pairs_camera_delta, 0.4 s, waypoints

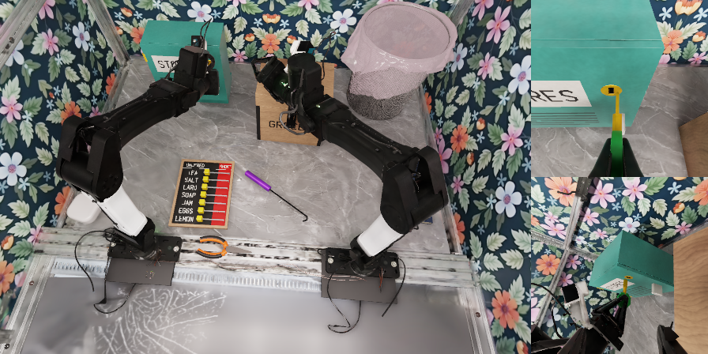R -10 -277 787, -56 -61 56, 50 29 81, 56. L -174 -300 905, 7 -50 86, 100 7 -4, 8. Camera 878, 0 -46 -89

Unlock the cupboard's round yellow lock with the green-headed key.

R: grip=+1 | L: position x=-3 y=+11 z=+12 rotation rx=-3.2 ry=-1.1 rz=+0.0 grip=-8
